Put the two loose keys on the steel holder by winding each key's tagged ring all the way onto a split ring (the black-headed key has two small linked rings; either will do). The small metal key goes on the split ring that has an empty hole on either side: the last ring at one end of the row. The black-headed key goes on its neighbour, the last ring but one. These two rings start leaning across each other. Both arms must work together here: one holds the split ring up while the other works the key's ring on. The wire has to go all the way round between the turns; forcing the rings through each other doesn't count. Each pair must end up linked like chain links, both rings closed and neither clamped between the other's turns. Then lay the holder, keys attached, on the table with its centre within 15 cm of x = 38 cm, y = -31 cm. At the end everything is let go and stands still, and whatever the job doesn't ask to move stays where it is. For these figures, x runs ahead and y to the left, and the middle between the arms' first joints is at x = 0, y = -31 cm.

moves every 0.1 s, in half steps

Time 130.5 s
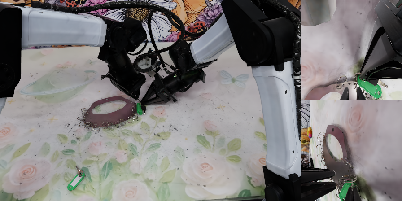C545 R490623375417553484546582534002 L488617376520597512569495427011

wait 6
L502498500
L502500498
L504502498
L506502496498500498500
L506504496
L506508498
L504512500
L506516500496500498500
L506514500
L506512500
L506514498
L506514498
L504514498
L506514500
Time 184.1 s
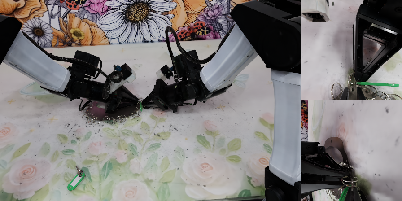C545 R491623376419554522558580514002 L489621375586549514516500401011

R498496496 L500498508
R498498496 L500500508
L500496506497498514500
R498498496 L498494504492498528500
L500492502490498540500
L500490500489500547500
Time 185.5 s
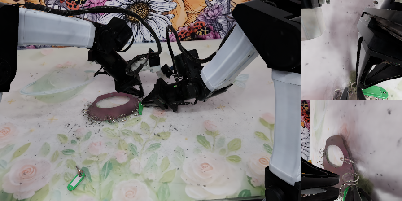C545 R491622376419554522557581515002 L493616377550587503516494402011

R500504498 L475534487484498545500
R500504498 L473528488488498531500
R500504498 L475524489491498522500
R500504498 L482520499495498514500
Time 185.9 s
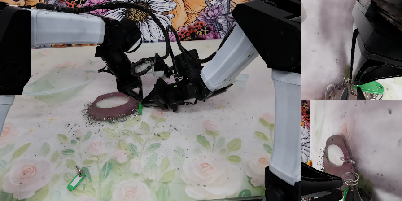C545 R491622376418553522557581515002 L491618375535594497517490402011

R500504498 L490518505499498510500
R502504500 L494518508500500508500
R502504500 L496514508
R502504500 L498510506
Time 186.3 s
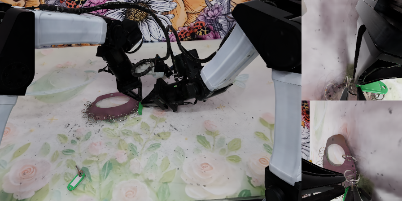C545 R491622376418553522557581515002 L491619376532595497518490402011

R500504498 L498508502
R500504498 L498506500
hold
hold
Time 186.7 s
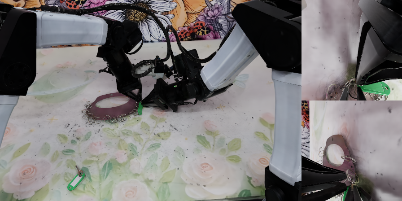C545 R491622376418554522557581514002 L490620376531595497518491402011

hold
hold
hold
hold
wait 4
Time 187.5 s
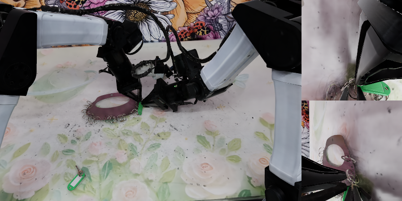C545 R491622376419554522557581514002 L490620376531595496518490402011

hold
L502496500
L502494502
L502494502
L500492500
L498490500
L496488500
L496486500
L494486506502498494500
L493486512503498490500
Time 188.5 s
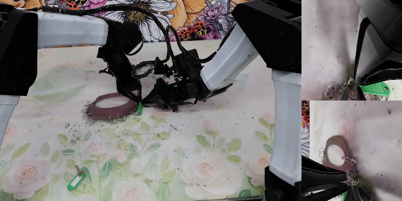C545 R491622376418554522557581514002 L490621375531595496517490402011

L493486510503498490500
L493486514503498488500
L497486516505498486500
L499484514505500486500
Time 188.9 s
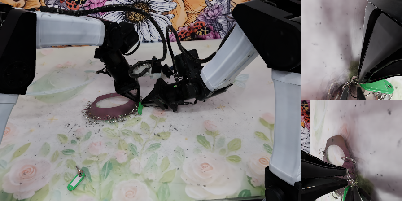C545 R491622376418553522557581515002 L489621377534594495518488402011

L499484512505500488500
L502482508504500492500
L502482508506500494500
L502484506504500494500
L502484506504500494500
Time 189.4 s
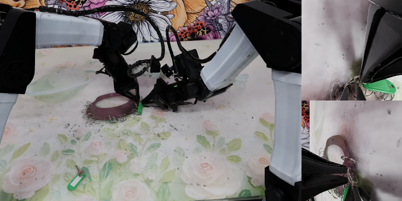C545 R491622376418554522557581515002 L489621377536593495518488402011

L502482506504498494500
L500482506504498496500
L502482506504498496500
L500486504
